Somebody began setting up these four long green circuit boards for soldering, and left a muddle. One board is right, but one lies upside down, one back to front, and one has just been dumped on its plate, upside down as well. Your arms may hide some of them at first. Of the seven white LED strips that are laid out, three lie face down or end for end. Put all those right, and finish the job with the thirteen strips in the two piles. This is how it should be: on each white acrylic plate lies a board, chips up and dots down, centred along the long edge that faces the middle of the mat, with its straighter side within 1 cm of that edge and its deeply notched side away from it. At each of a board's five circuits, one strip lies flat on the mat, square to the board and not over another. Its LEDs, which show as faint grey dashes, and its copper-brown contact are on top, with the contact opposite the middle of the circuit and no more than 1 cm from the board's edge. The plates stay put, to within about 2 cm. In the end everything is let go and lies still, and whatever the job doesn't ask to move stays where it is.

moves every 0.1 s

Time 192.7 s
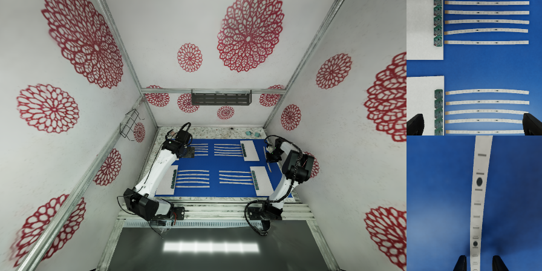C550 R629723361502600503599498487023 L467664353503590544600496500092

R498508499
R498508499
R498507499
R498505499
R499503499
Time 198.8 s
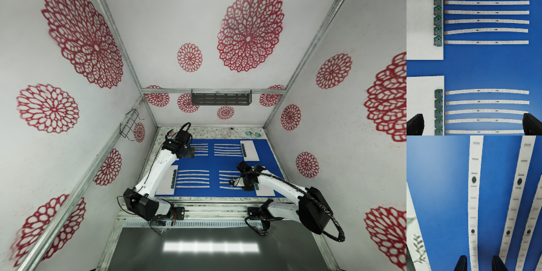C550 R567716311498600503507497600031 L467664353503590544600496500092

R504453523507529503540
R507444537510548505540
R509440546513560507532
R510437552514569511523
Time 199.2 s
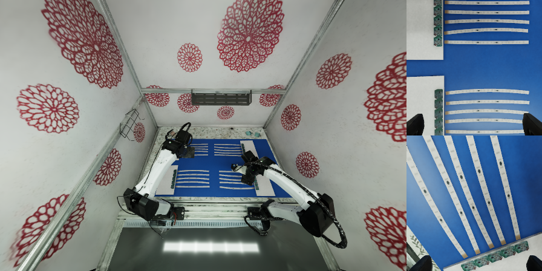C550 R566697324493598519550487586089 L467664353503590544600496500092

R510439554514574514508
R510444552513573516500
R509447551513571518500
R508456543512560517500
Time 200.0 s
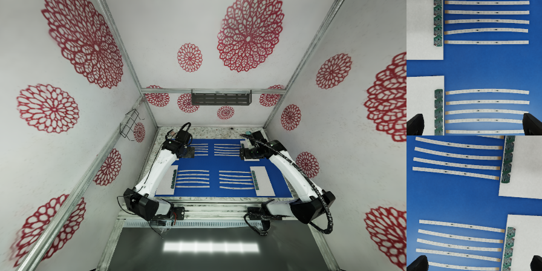C550 R565671348498591542600501502092 L467664353503590544600496500092

R504497509503509500500
R503497509503506500500
R503497509504504499500
R502497509504503499500
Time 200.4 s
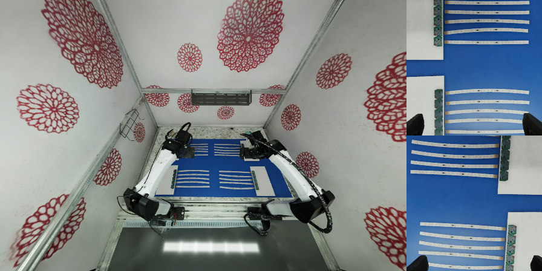C550 R566671348499591541600502496092 L467664353503590544600496500092

R502497509504503499500
R501497509504502499500
R500497508504501500500
R499497506503500500500
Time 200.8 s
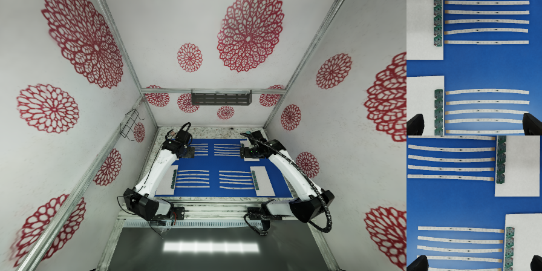C550 R566671350501590543600501494092 L467664353503590544600496500092

R499497504
R500498502
hold
hold
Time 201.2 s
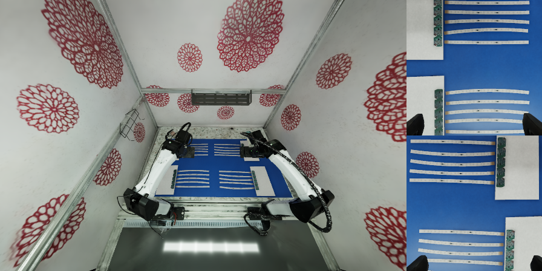C550 R566670351501590545600502494092 L467664353503590544600496500092

hold
hold
hold
hold
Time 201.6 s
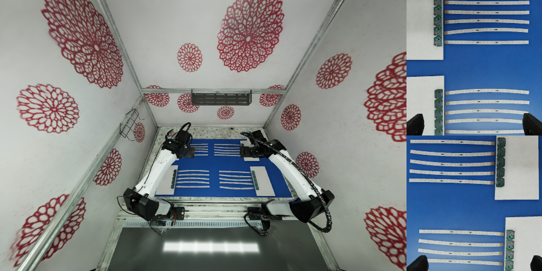C550 R566670351501590545600502494092 L467664353503590544600496500092

hold
hold
hold
hold
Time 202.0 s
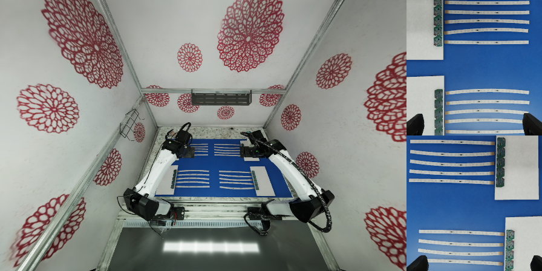C550 R566670351501590545600502494092 L467664353503590544600496500092

hold
hold
hold
hold
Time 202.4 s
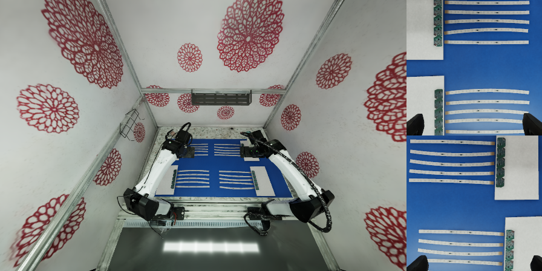C550 R566670351501590545600501494092 L467664353503590544600496500092

done
